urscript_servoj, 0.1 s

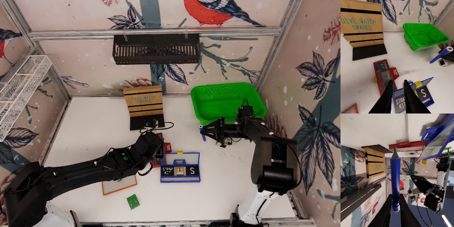R joints -10 102 66 -38 -74 104, 364 -204 170, 23 93 -28, -97 23 -2, 13. L joints -55 90 58 -5 -27 -31, 315 -12 179, 77 -33 -54, -27 -94 19, 22. Camera -116 -58 876, 63 0 -77, -2 -100 -1
servoj([-0.1703, 1.7886, 1.1529, -0.6635, -1.2836, 1.8200]) # right
rq_move(218) # right
servoj([-0.9664, 1.5735, 1.0162, -0.0839, -0.4674, -0.5451]) # left
rq_move(190) # left

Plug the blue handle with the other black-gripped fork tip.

rq_move(255) # right
servoj([-0.8796, 1.4950, 1.0137, -0.3098, -0.3363, -0.5299]) # left
rq_move(176) # left
